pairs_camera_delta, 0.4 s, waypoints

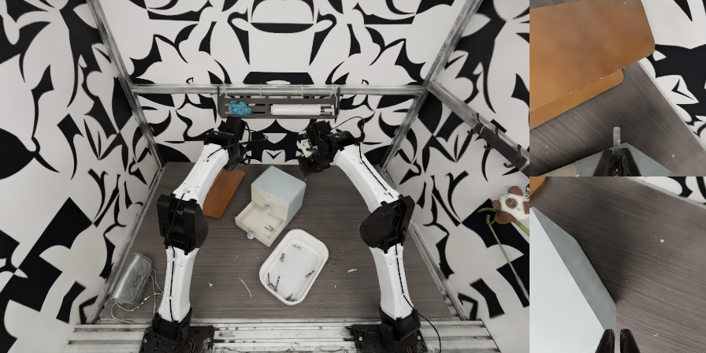R 155 -23 872, -20 29 94, 92 -27 28, 3. L -123 -64 883, -8 11 99, 64 -76 14, 4. Camera 820, 2 -69 -72

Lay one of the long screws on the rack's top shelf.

R: position x=+0 y=+0 z=+0 grip=-1 | L: position x=-89 y=-18 z=+56 rotation rx=+2.6 ry=-9.2 rz=-12.8 grip=-4
